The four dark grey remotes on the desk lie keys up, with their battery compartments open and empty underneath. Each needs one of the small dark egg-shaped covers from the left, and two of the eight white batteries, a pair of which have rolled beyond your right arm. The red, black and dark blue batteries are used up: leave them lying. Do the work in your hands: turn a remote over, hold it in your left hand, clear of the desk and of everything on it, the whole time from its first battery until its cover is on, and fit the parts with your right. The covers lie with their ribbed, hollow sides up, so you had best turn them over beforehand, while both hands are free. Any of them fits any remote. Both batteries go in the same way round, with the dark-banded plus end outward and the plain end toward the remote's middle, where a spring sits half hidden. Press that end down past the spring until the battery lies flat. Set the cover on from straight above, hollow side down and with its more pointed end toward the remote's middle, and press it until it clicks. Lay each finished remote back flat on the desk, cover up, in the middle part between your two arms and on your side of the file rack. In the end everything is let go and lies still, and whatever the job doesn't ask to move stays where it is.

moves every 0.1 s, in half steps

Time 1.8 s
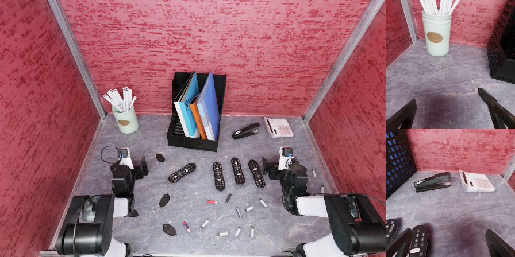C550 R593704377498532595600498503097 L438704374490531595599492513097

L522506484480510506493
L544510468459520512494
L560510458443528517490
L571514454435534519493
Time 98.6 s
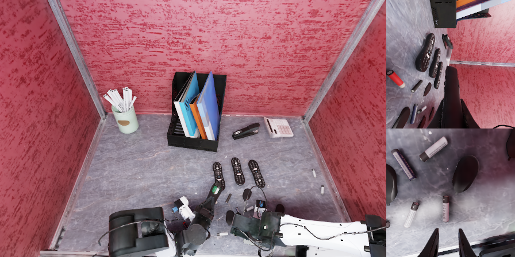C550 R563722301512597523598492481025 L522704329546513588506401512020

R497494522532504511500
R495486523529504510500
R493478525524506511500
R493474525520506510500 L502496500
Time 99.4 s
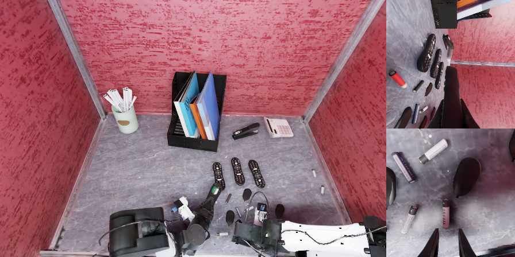C550 R563724302509595531598497480025 L522704329546514588507401512020

R498474518513502505500 L502496500
R499482512510502502500 L502496500
R498486508
R497490503
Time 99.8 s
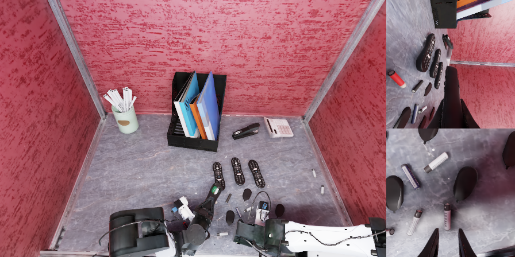C550 R563722304508593536598500479025 L522704329546513588506401512020

R496494501
hold
hold
hold
R498526498498498500500
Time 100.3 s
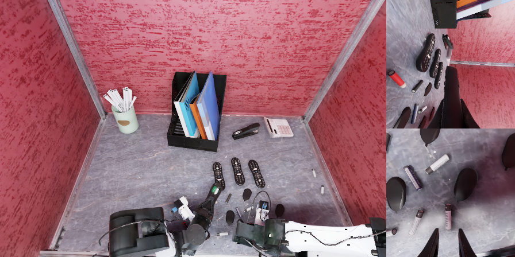C550 R562721304508593537598500479025 L522704329546513588506401512020

R497550495
R497556495
R501552496
R496532499
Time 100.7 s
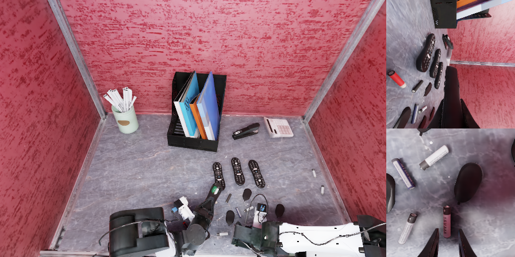C550 R563727304510593536598498479025 L522704329546513588506401512020

R496522499
R500520498500498502495
R505518497498498500495
R509516496
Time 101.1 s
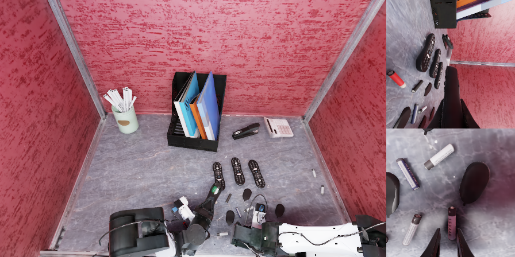C550 R561728304507593537598501480021 L522704329546513588506401512020

R509516496
R509516496
R507512495
R503508497498500498479
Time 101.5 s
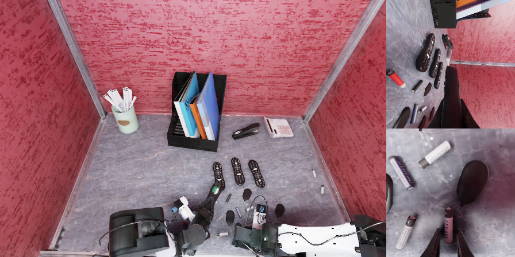C550 R562729304508593537598500480021 L522704329546513588506401512020

R500504498498500500479
R500502498498500500491
R500502498498500500491
R500502498498500500491
R500492498
R500480498
R502460498
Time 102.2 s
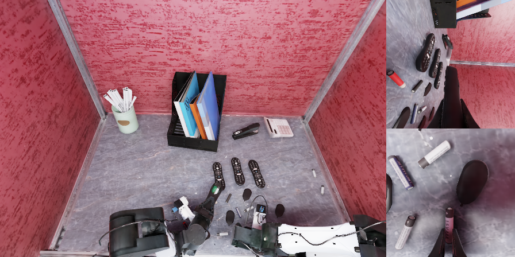C550 R562729304508593536598499480009 L522704329546513588506401512020

R500440498
R473406519490504508491
R453382539479510510492
R439374556469514510492
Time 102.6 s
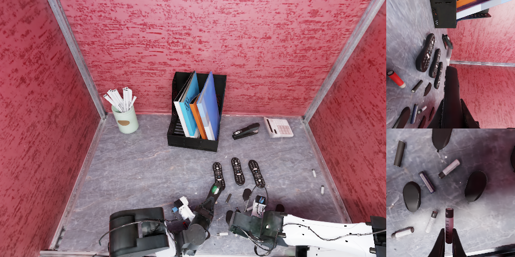C550 R556715309504595532596505474009 L522704329546513588506401512020

R432380559463512509491
R431398553458508505491
R430406551456508507491
R423416553456510507491
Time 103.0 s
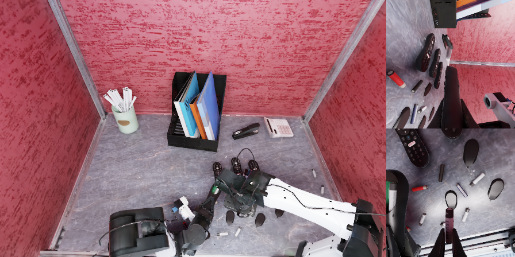C550 R541698323500599516593506464009 L522704329546513588506401512020

R418424556455512509491
R414460559456512507491
R411490563454514506491
R446510531463510502491
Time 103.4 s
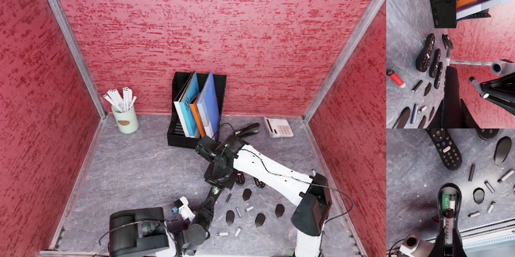C550 R526692336495600500590504457009 L522704329546513588506401512020

R481516502475506501491
R511504476484502499491
R512494480492500500491
R509490488
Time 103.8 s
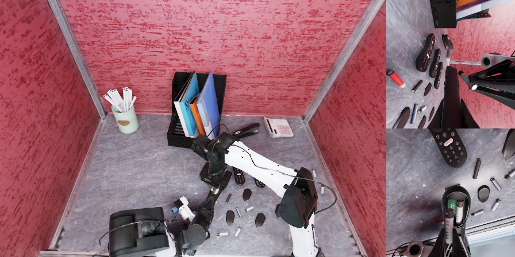C550 R523697337496599490589498455009 L522704329546513588506401512020

R506486491
R506484493
R506482493
R506482493
R503482495
R505482495
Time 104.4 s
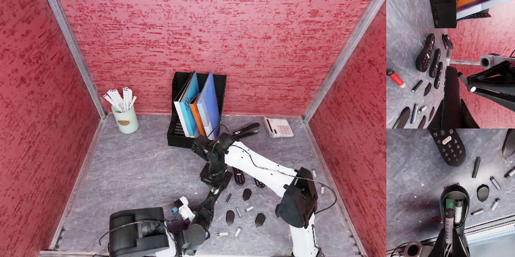C550 R523697336496599489589498455009 L522704329546513588506401512020

R505484495
R505488497
R504494499
hold
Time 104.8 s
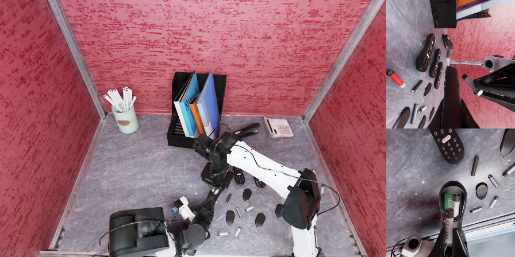C550 R523695336495599489589499455009 L522704329546513588506401512020

hold
hold
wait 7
R499508504491500506491
R501514506482498508491
